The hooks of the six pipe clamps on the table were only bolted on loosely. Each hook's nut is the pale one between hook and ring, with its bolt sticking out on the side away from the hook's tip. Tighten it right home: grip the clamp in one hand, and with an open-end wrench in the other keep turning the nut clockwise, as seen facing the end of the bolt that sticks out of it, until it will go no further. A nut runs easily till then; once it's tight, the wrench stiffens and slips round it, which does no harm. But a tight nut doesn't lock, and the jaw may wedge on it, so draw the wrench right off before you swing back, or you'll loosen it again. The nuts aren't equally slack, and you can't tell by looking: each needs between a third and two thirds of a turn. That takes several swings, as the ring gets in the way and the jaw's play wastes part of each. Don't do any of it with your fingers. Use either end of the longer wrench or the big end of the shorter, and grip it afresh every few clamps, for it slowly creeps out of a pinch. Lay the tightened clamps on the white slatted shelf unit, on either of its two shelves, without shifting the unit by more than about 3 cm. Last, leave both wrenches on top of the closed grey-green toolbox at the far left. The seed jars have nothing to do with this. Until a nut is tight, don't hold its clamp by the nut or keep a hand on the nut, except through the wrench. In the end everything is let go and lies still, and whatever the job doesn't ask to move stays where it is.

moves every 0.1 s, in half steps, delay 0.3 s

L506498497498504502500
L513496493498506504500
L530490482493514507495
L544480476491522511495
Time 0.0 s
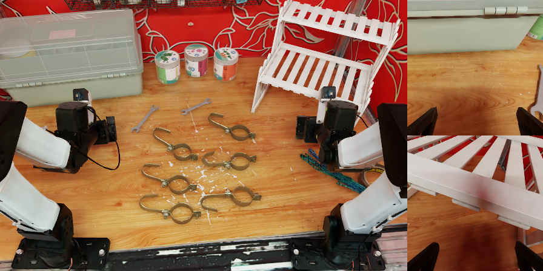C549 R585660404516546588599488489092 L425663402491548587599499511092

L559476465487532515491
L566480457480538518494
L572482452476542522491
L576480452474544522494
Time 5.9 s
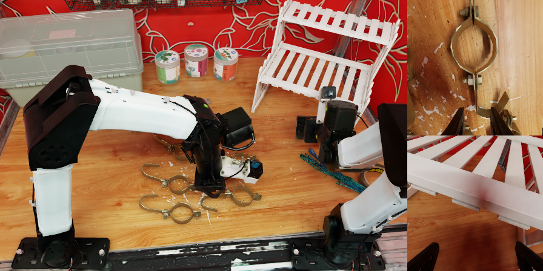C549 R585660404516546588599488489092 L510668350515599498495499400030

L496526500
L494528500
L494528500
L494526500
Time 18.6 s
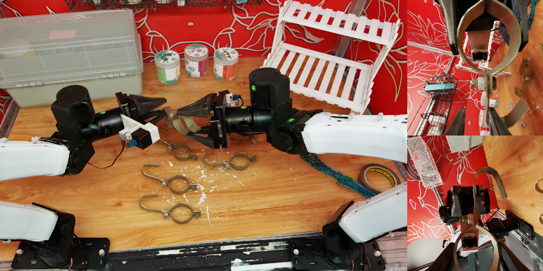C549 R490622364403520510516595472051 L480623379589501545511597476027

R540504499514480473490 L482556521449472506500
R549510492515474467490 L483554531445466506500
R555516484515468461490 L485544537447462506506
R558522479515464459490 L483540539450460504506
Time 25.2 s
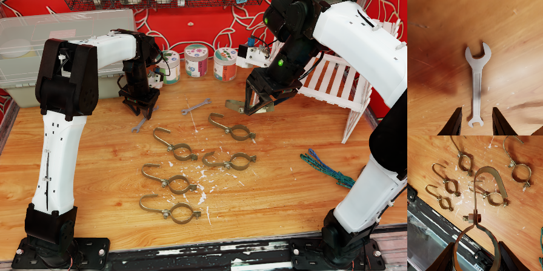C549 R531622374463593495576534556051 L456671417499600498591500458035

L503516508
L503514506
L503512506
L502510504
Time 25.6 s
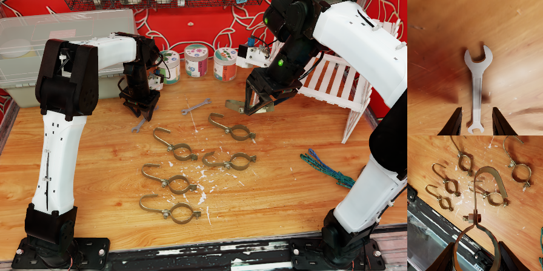C549 R531622374463593495576534556051 L456674417499600499591500458035

L502510504
L502510502
L502508502
L500508500
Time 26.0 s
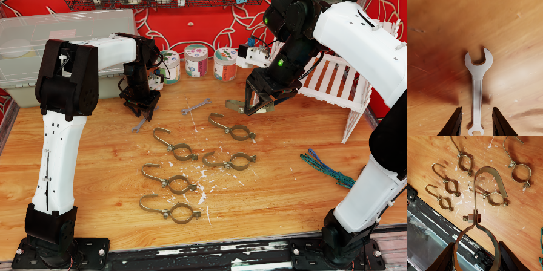C549 R531622374463593495576534556051 L456674418499600499591500458035

L500508498
L500508498
L500506498
L498504498
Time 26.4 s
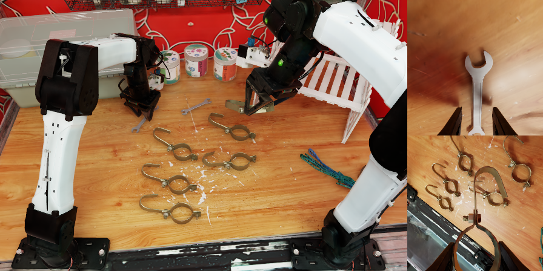C549 R531622374463593495576534556051 L456674418500600500591501458035

hold
hold
hold
L500500500
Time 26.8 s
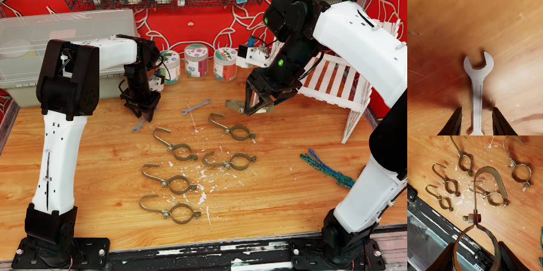C549 R531622374463593495576534556051 L456675418499600500591500458035

L500504500
L500506500
L500508500
L500506502500500500465
L500504502500500500465
L500504502500500500486
L500504502500500500491
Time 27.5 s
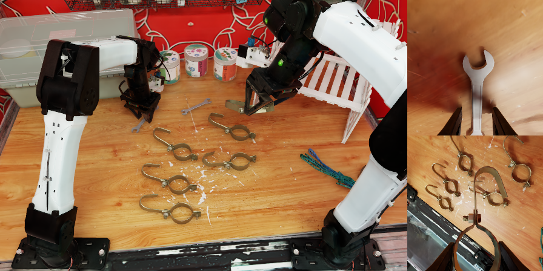C549 R531622374463593495576534556051 L456676418499600499591500458025

L500504502500500500491
L500504500500500500491
L500496500
L498488498
L480482478
L461476461
L445476441
L438474443
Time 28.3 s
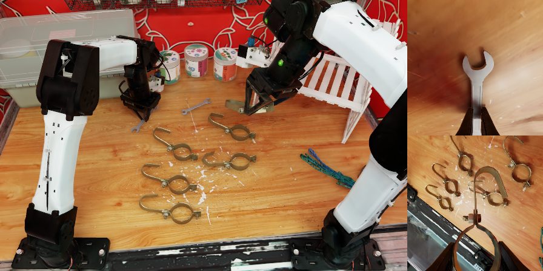C549 R531622374463593495576534556051 L456676418500600499591500458010

L446474453
L460474471
L470472479506500498490
L475472484508500499490
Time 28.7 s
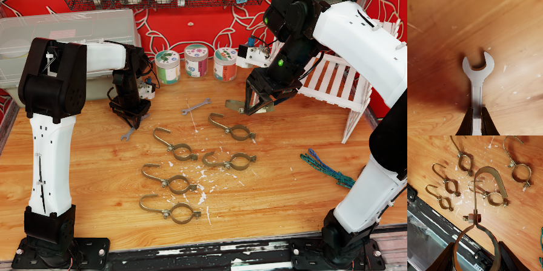C549 R531622374463593495576534556051 L450676410499600497591499458010

L475472484506500498490
L477472486506500498490
L484472495508500499490
L490472499508484499490
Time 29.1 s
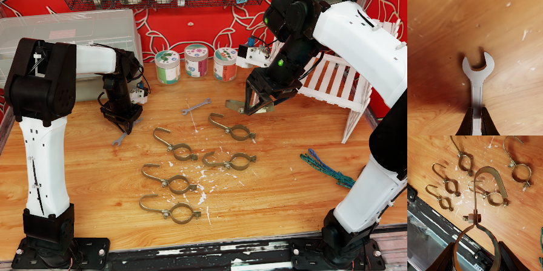C549 R531622374463593495576534556051 L444676404499600496590499457010

L494472502508470499490
L494472505508432501490
L494472505508402501490
L494470505508376501491
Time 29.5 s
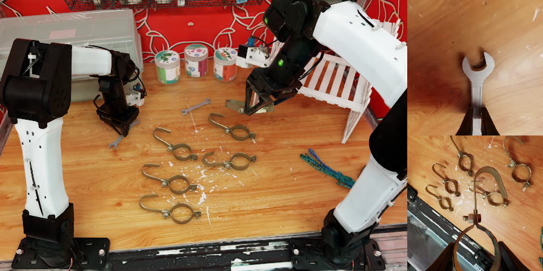C549 R531622374463593495576534556051 L443676402499600496591499459010

L494472505508362501491
L494470505508354501491
L494472503508350501491
L496472506508348501490
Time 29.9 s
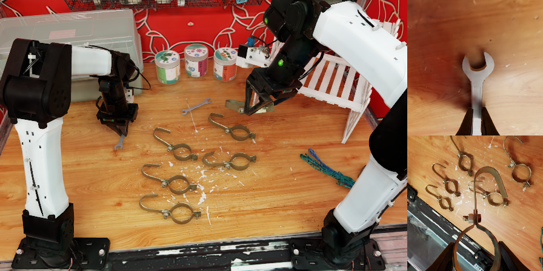C549 R531622374463593495576534556051 L443676402499600496600501499010

L496472506508346501490
L496472506508348501490
L496472506508350501490
L494472505508376501490
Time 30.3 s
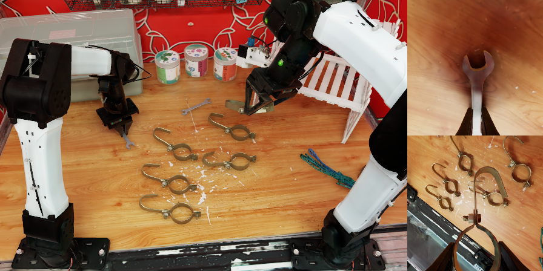C549 R531622374463593495576534556051 L443676402500600496578503563010

L494472505508402501490
L494476503506436500490
L492478503506460500490
L492484503506476502490
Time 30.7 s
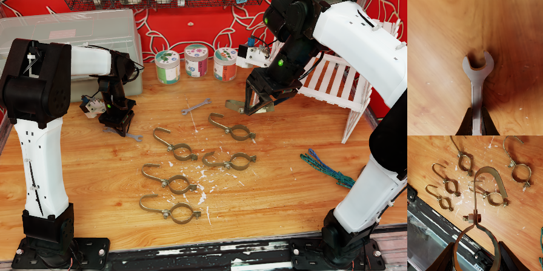C549 R531622374463593495576534556051 L443676402500600497525503597010

L492490501506484502490
L490490501506490502490
L490494499504492502490
L490496499504494502490
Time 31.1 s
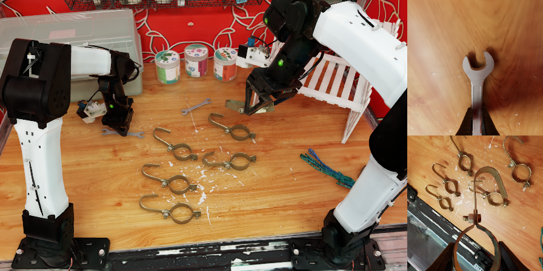C549 R531622374463593495576534556051 L443676403501600497507503600010

L488494499504494502490
L488494497502494504490
L486494497502494504490
L486494497502494504490
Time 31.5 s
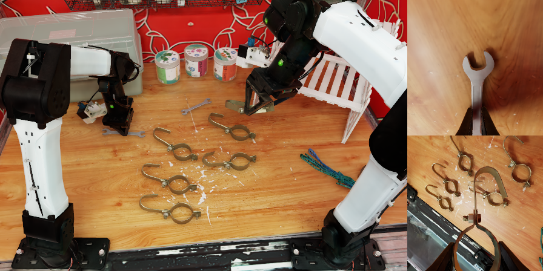C549 R531622374463593495576534556051 L444676403502600499505501600010

L486494497502494504490
L486494497502494504490
L488494497500496504490
L490494497
L492494497
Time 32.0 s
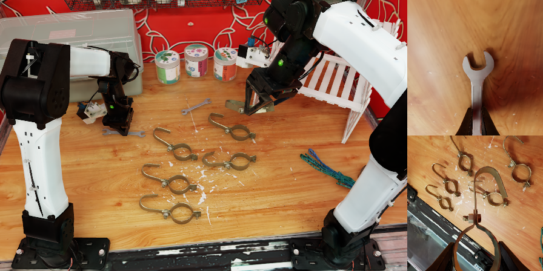C549 R531622374463593495576534556051 L443676403502600500504500600010

L494494496
L496494496
L496496496
L500496498
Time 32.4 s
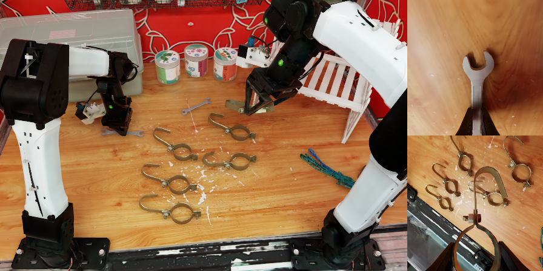C549 R531622374463593495576534556051 L443676403502600500503500600010

L502496498
L502496498
L504498500
L504498502
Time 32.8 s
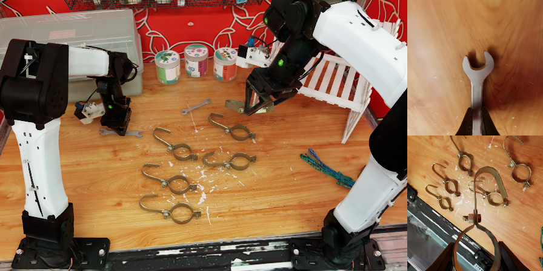C549 R531622374463593495576534556051 L442676403500600500502500600010

L504498502
L504498502
L504498502
L504498502
L504498502502500498527
L504498502502500498527
L504498502502500498521
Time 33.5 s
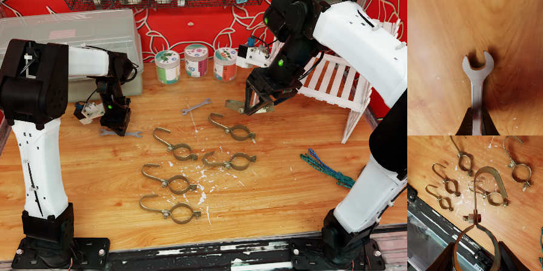C549 R531622374463593495576534556051 L442675403500600499502501600010

L504498502
L504498502
L504498502
L504490502
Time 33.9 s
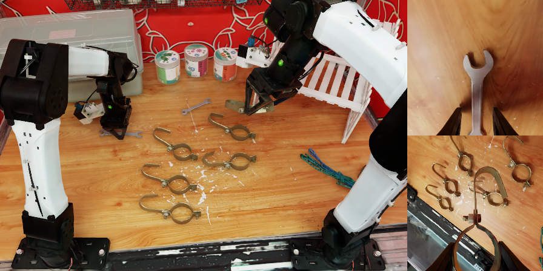C549 R531622374463593495576534556051 L442675403500600499502501600036

L504480502
L504472502
L504466502
L504472504500516498500
L504480502500530500500
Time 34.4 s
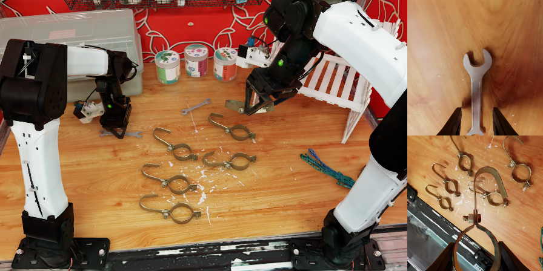C549 R531622374463593495576534556051 L442674403500600500502500600036

L504490502498568500500
L504492502498598500500
L503492506500624498500
L503494506500638498500
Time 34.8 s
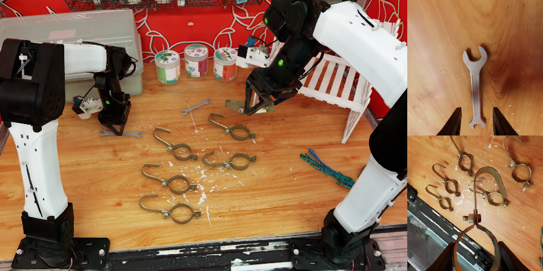C549 R531622374463593495576534556051 L441671402500600500510500599036

L505494506500646498500
L505494506500650498500
L505494508500652498500
L505494510502654498500
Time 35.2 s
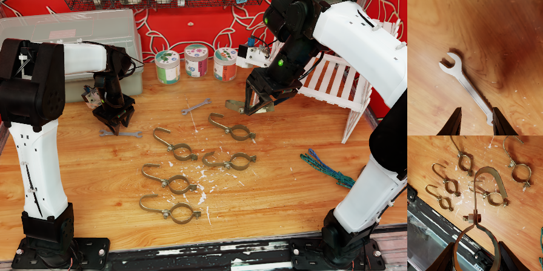C549 R531622374463593495576534556051 L441671402500600499561501579036

L505494510502654498500
L505496512502656498500
L505496512502656498500
L505496512502656498500
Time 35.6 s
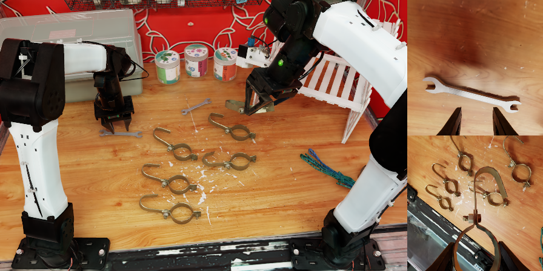C549 R531622374463593495576534556051 L441671401499600498598501520036

L505496512502654498500
L505496512502654498500
L505496512502652498500
L505496512502650498500
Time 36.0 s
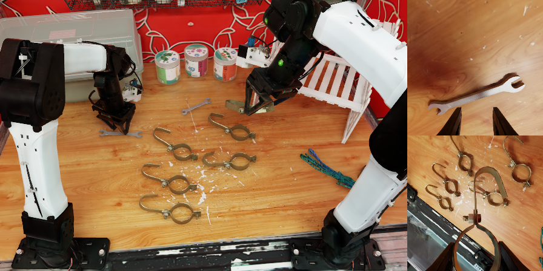C549 R531622374463593495576534556051 L441671401499600498586499449036

L505496512502624496500
L507496513502600496500
L507500513502564496500
L507504513502538496500
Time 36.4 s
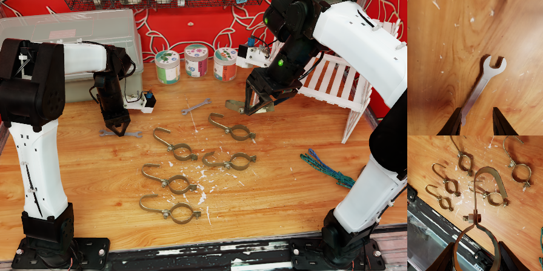C549 R531622374463593495576534556051 L441671401498600498533498405036

L507510513504520498500
L507516513504510498500
L507522511502506498500
L505524506
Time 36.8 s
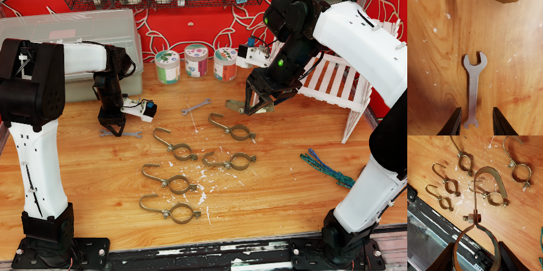C549 R531622374463593495576534556051 L441671401498600498501498400036

L506526504
L506530504
L506528504
L506526504
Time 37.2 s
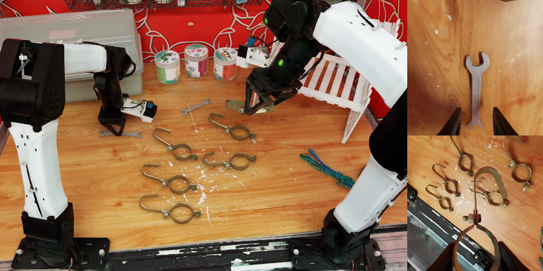C549 R531622374463593495576534556051 L441671402498600500499500400036

L506524502
L506524500
L506524500
L504522500
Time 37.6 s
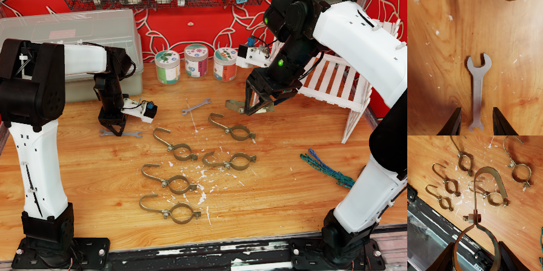C549 R531622374463593495576534556051 L441672403498600501499501400036

L504518498
L504508498
L504500500
hold
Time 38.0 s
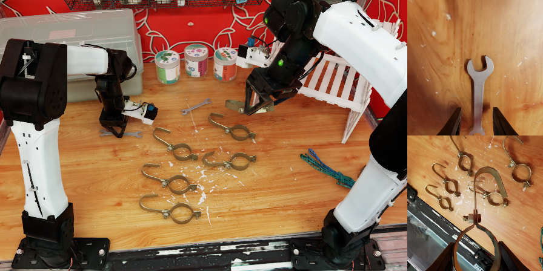C549 R531622374463593495576534556051 L441674403498600499498499400036

hold
L502502500
L500504500
L498506498
L498510498
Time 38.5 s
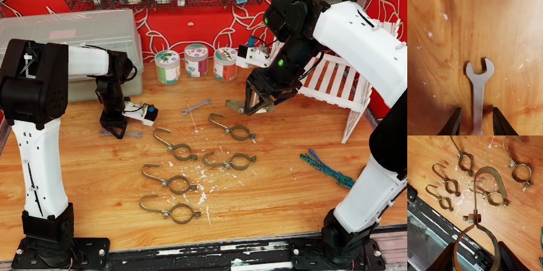C549 R531622374463593495576534556051 L441675403499600499498499400036

L496512496
L496510498
L496508498500500498464
L496508498500500498464
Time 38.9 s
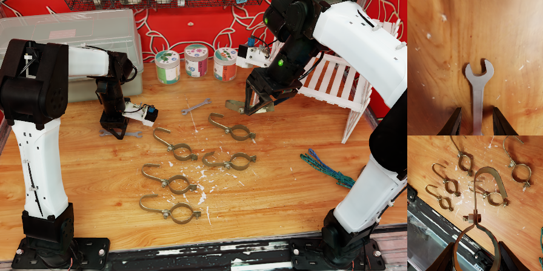C549 R531622374463593495576534556051 L441676403499600499498499400036

L497508494498500500485
L494508496500498500491
L496508496500498500491
L496508496500498500491
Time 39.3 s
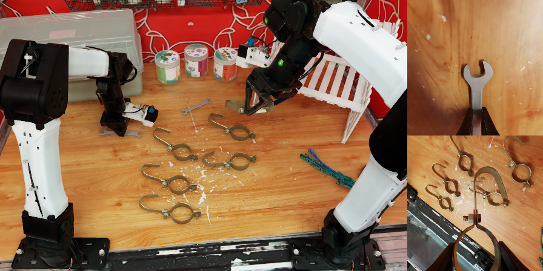C549 R531622374463593495576534556051 L441676403499600500497500400010

L498500496
L500494494500498498491
L509476489504500494491
L515458485507500491491
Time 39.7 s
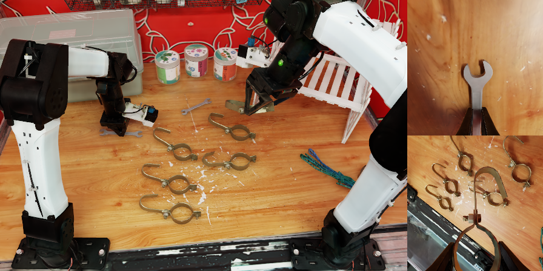C549 R531622374463593495576534556051 L441676403499600500497500400010

L530432478511502483491
L542408481518502479491
L539406485520502480491
L546406480520502478491
L548412474520502478491
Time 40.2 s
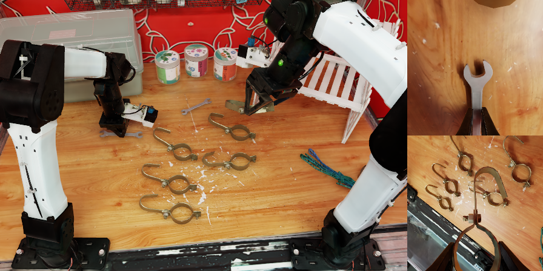C549 R531622374463593495576534556051 L443673401503600502497502400010

L551410468520500476491
L557402471522502474491
L558400475524500472491
L556402475525500470491
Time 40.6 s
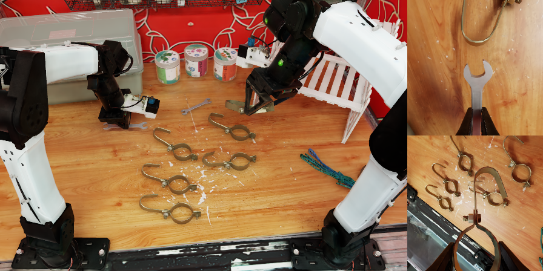C549 R531622374463593495576534556051 L449661398513598511495512401010

L563412471525502468491
L569416471527502466491
L564428481527502470491
L573436488531502466491
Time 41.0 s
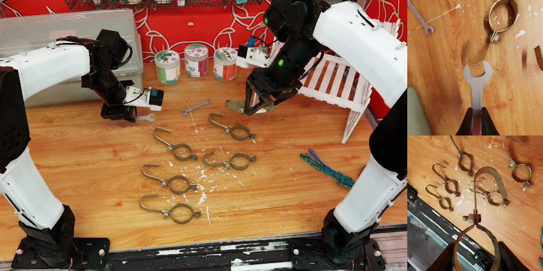C549 R531622374463593495576534556051 L457649393525594521494523403010

L581442493537504463491
L566450499533502469491
L574444504537502463491
L584440509543502459491
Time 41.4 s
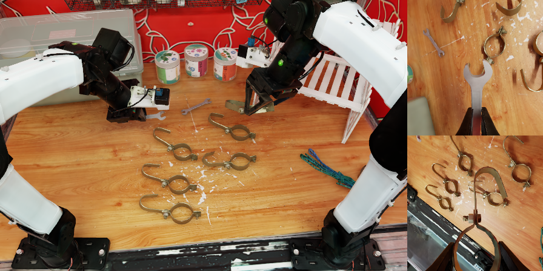C549 R531622374463593495576534556051 L466643387537588528494533406010

L567444510537500465491
L580436509541502461491
L585428515546502458491
L567434514541500463491
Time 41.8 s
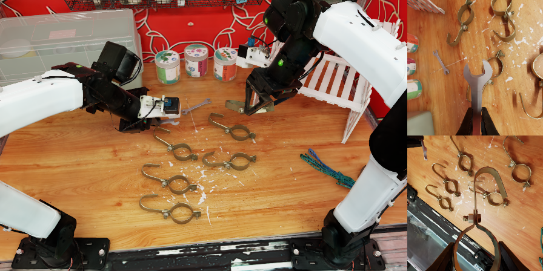C549 R531622374463593495576534556051 L475643383548580535495543410010

L575428512543500459491
L581418515548498456491
L565422517543496461491
L569420516541496459491
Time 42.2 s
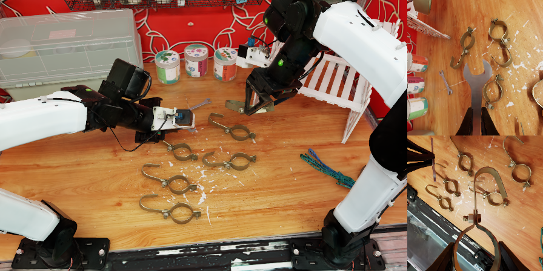C549 R531622374463593495576534556051 L486643379560569541496553415010

L564418523540494457491
L554428524533492463490
L552442522527494466490
L546448528521490468490
